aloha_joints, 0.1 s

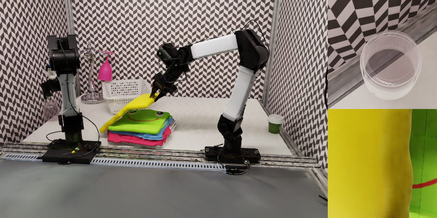R joints 59 75 58 -36 -8 76, 161 8 180, 18 58 -79, -19 -77 -61, 16. L joints 26 66 42 -26 -19 -21, 255 491 145, 39 56 -73, 81 -59 -1, 88. Camera -955 -148 541, 93 10 -34, 10 -99 0
[0.451, 1.151, 0.734, -0.457, -0.337, -0.359, 0.98, 1.038, 1.306, 1.018, -0.626, -0.141, 1.331, 0.18]

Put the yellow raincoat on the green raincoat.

[0.451, 1.151, 0.734, -0.457, -0.337, -0.359, 0.99, 0.944, 1.118, 0.769, -0.507, -0.163, 1.250, 0.00]
